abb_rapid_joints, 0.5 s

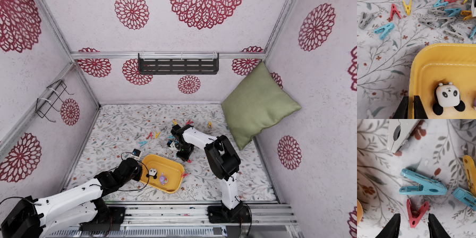R joints 34 115 82 -61 0 -25, 290 -104 32, -4 -5 -100, 87 -50 -1, 37. L joints -45 57 23 -16 -17 -20, 220 152 70, 65 -24 -72, -34 -94 0, 7. Camera -127 -61 883, 64 0 -77, -1 -100 0
T_ROB_R: MoveAbsJ [34.5,115.1,82.1,-61.3,0.1,-25.2], vmax, fine, tool0;
T_ROB_R: g_MoveTo 37.3;
T_ROB_L: MoveAbsJ [-45.3,57.3,22.6,-15.5,-17.2,-19.9], vmax, fine, tool0;
T_ROB_L: g_MoveTo 6.7;

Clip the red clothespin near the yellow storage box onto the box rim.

T_ROB_R: MoveAbsJ [34.4,113.8,83.1,-60.8,-0.6,-25.3], vmax, fine, tool0;
T_ROB_R: g_MoveTo 37.6;
T_ROB_L: g_MoveTo 2.1;
